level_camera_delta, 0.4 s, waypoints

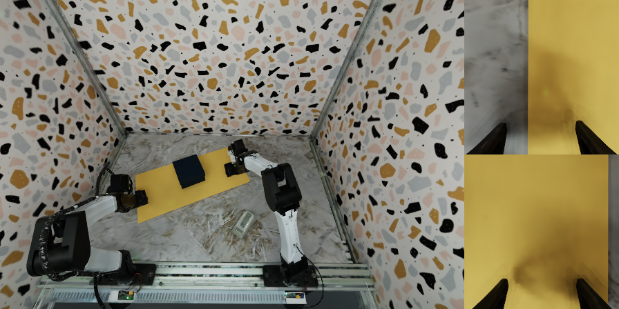R 24 859 596, -26 90 36, 92 11 38, 69. L -416 860 419, -5 90 44, 93 -12 35, 70. Camera 879, 2 77 63, 100 -2 0

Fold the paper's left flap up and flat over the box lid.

R509524484491501495501 L518512496497500499501
